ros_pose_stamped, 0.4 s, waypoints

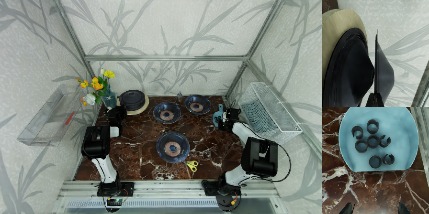R 370 -403 81, 47 -22 -85, -20 -97 14, 55. L 510 314 155, 99 -7 -13, 13 -1 99, 2. Camera -116 47 890, 64 0 -77, 0 -100 0
right_pose: {position: {x: 0.3701, y: -0.4033, z: 0.0806}, orientation: {x: 0.959, y: -0.078, z: 0.255, w: 0.095}}
right_gripper: {position: 0.0545}
left_pose: {position: {x: 0.5103, y: 0.3144, z: 0.1553}, orientation: {x: 0.549, y: 0.513, z: 0.451, w: 0.482}}
left_gripper: {position: 0.0019}

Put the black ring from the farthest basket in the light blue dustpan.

right_pose: {position: {x: 0.3701, y: -0.4033, z: 0.0805}, orientation: {x: 0.959, y: -0.078, z: 0.254, w: 0.095}}
right_gripper: {position: 0.0553}
left_pose: {position: {x: 0.5107, y: 0.3151, z: 0.1506}, orientation: {x: 0.539, y: 0.507, z: 0.462, w: 0.490}}
left_gripper: {position: 0.0004}
